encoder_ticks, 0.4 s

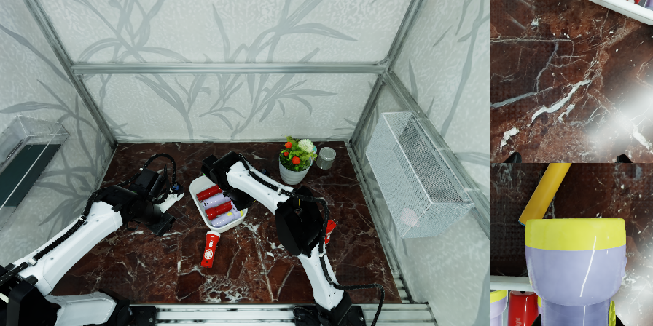R joints 44 125 113 -81 22 104, 342 -65 124, 22 -30 -93, -86 -51 -4, 36. L joints -23 74 60 -58 -3 15, 256 200 152, 30 -7 -95, -61 -78 -14, 60. Camera -119 -62 880, 64 0 -77, 0 -100 -1
2544,3471,3330,1129,2298,3233,36,1786,2891,2727,1392,2011,2222,60

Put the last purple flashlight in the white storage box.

2545,3481,3339,1178,2264,3068,0,1556,2945,2671,1475,1839,1883,60
